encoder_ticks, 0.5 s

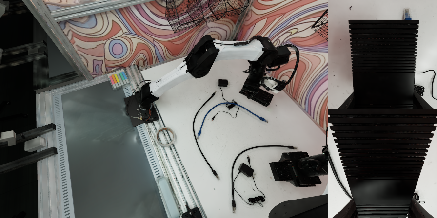R joints 12 121 103 -73 0 33, 393 -220 81, -2 0 -100, -35 -94 1, 67. L joints -15 141 136 -71 13 42, 505 131 82, 16 -27 -95, -85 -53 0, 67. Camera -62 -102 710, 18 44 -88, 92 -38 0
2183,3422,3220,1214,2047,2419,67,1880,3655,3597,1239,2192,2528,67

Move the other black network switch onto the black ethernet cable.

2182,3426,3219,1219,2047,2418,55,1880,3661,3593,1248,2200,2532,55
